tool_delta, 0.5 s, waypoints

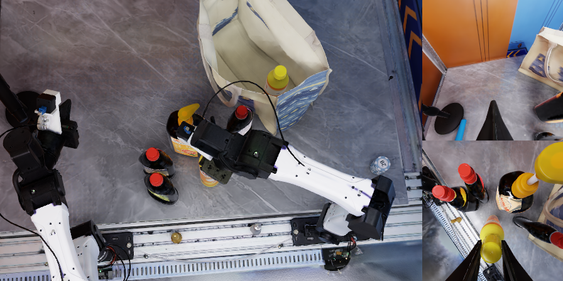R 0 1146 275, -34 92 19, 49 0 87, 29. L -325 1118 391, 21 33 92, 98 -1 -22, 0. Camera 1376, 0 96 27, 100 0 0

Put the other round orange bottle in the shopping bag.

R507538321497543505471 L500500500500500500500
